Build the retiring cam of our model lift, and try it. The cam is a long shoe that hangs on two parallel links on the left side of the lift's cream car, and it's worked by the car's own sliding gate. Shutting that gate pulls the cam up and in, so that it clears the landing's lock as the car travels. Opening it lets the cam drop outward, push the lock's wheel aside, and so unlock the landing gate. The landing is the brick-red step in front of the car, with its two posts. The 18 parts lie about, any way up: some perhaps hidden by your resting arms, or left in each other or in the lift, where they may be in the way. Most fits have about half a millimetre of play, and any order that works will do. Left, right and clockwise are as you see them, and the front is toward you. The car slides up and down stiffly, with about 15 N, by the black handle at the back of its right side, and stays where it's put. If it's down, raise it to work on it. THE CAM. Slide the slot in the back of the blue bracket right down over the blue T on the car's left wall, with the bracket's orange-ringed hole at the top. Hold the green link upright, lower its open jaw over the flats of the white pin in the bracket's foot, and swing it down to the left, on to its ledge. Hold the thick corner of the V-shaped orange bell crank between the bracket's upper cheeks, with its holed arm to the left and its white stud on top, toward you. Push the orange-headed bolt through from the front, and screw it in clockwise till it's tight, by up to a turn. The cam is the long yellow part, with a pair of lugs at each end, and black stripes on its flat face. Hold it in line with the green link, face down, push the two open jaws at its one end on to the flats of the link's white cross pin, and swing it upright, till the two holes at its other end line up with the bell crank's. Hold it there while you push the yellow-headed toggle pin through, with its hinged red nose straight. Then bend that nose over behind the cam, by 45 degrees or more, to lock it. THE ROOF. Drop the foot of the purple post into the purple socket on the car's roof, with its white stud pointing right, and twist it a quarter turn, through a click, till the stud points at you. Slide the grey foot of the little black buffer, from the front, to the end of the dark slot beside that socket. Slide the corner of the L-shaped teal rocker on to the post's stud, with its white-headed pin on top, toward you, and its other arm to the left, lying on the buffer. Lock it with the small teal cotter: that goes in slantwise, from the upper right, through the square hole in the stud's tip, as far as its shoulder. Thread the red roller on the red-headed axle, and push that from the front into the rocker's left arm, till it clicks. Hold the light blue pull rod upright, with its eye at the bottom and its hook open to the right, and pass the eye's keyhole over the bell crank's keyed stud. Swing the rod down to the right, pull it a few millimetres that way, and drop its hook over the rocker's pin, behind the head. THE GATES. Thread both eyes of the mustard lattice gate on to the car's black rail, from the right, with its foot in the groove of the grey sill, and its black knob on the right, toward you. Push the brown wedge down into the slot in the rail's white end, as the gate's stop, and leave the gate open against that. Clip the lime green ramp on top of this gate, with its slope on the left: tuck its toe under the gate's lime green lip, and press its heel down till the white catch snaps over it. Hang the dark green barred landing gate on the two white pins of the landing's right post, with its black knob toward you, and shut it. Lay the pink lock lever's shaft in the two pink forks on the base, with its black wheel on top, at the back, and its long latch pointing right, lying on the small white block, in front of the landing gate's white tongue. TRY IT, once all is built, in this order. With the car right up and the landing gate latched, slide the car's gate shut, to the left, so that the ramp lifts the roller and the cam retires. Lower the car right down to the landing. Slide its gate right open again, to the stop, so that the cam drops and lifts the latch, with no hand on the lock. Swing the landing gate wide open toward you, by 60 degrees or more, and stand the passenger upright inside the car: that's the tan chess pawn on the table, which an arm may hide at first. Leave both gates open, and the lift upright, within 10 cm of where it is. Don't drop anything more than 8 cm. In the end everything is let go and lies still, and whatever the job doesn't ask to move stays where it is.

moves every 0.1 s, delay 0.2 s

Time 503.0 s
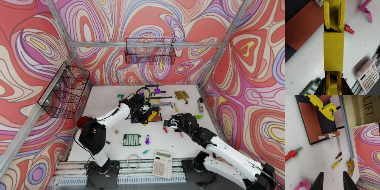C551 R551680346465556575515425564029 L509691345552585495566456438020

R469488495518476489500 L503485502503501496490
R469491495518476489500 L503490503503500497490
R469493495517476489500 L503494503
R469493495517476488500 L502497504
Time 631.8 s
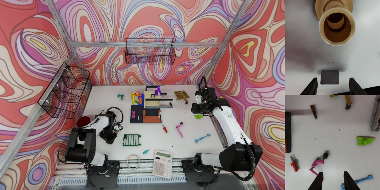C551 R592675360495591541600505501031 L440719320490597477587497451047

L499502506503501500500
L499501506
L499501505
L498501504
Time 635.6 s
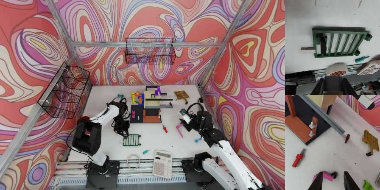C551 R567679347463557573569464563031 L475701325529589464595478521027

R472497491521477495500 L547478505488471491490
R472497491521478496500 L546478507489472491490
R471497489521477496500 L545478508489472491490
R472496488521477496500 L543478508490474491490
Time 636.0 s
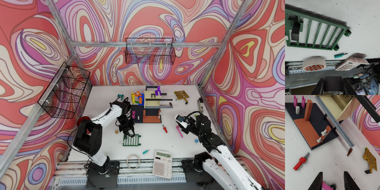C551 R560680344450547573552449569031 L487697324542583464586476546027

R472495488521477496500 L542477509492475491490
R472496487521477496500 L532479508495482492490
R472497486521477496500 L522481507497488493490
R472498486521477496500 L513484505498493494490
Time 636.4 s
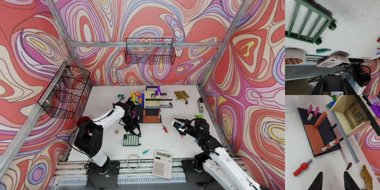C551 R552681341437538568535436568031 L497694325552579468573478564027

R473498486521477496500 L510486504499495495490
R473498485522477496500 L509486503500497495490
R473500485521477496500 L508486503500498495490
R473500483521476496500 L507487502501499495490
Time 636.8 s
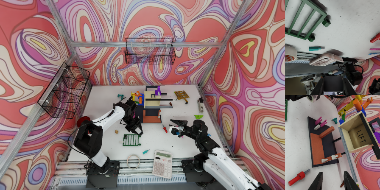C551 R546680338426530560518423561031 L498694326555578469570479569027

R473499483521476496500 L505490502501499496490
R474499482522477496500 L502495500
R474500481522477496500
R475501481521477496500
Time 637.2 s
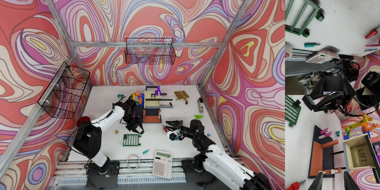C551 R538681335416526547501413550031 L500690326558575470568475569027

R476500481521477497500
R476500481521477497500
R476497481522477497500
R476495482522477498500
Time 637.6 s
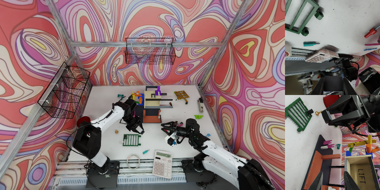C551 R532684332410526534487408537031 L500690326559575470567475570027

R476492484523477498500
R476494484522477498500
R476496483522476497500
R476498484517481498500
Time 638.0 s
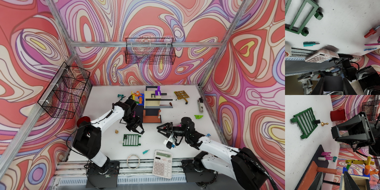C551 R524685328405526516476404514031 L500690327559575470567475569027

R477501486512486499500
R480504488507490500500
R487502493505494501500
R489499497504497501500
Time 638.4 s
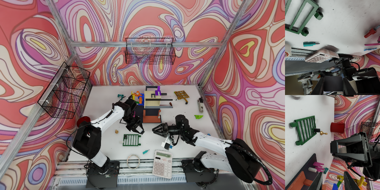C551 R517686324404528504472404497031 L500690327559575470567475569027

R489497498504499502500
R488498498503499502500
R489500499
R489499500
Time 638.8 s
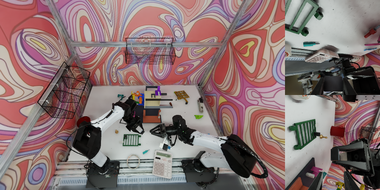C551 R514687324404527502473404494031 L500690327559575470567475569027

R489498500
R490498500
R494498499
R496498499
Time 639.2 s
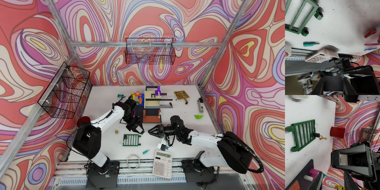C551 R512688324404527502473404492031 L500690327559575470567475569027

R497497499
R498498498
R498498498
R498498497
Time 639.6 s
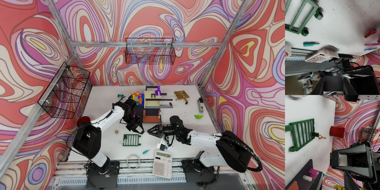C551 R511687324404527502473404492031 L500690327559575470567475569027

R498499498
hold
hold
hold
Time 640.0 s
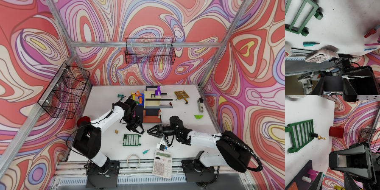C551 R510687324403526502474404492031 L500690327559575470567475569027

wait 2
R501502499
R501502499
hold
R501502499
hold
R495503499498500497500
R490505500497499495500
R486506500497499496500
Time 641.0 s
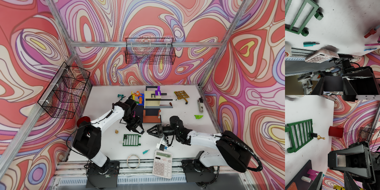C551 R510687324403526502474404493031 L500690327559575470567475569027

R486504503498500497500
R488503503
R491499504
R491497505
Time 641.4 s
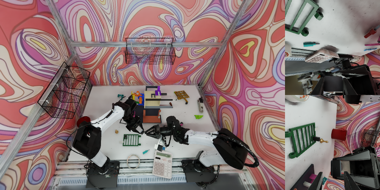C551 R506690323405530500470405495031 L500690327559575470567475569027

R490496505
R489496504
R488495505
R490494505
